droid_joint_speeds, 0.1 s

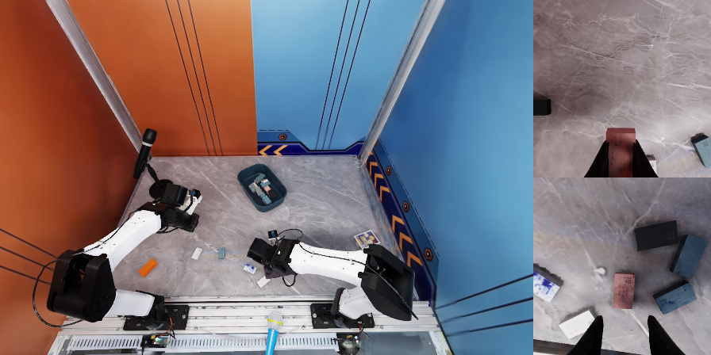R joints 63 82 47 -47 13 51, 146 -98 52, 26 2 -96, 18 -98 3, 42. L joints -12 81 53 -38 3 8, 309 227 91, 38 -13 -92, -35 -94 -1, 20. Camera -126 -61 874, 64 0 -76, -1 -100 -1

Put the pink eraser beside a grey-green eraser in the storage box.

[0.01, 0.00, 0.03, -0.01, 0.01, -0.01, 0.55, -0.39, 0.48, 0.79, -0.07, 0.11, -0.02, 0.89]
